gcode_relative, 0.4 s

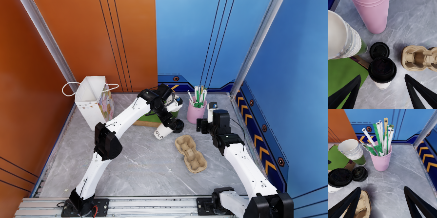R 349 -277 196, 82 3 -57, 4 -100 0, 91. L 399 -83 155, 20 -40 -90, -90 -44 0, 93. Camera -137 -47 858, 65 -1 -76, -1 -100 0

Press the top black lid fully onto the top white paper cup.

T1 G91 G1 X-0.2 Y0.1 Z-0.7 A0.0 B0.0 C0.0 S92.2
T2 G91 G1 X0.7 Y-2.4 Z-4.0 A0.0 B0.0 C0.0 S93.1
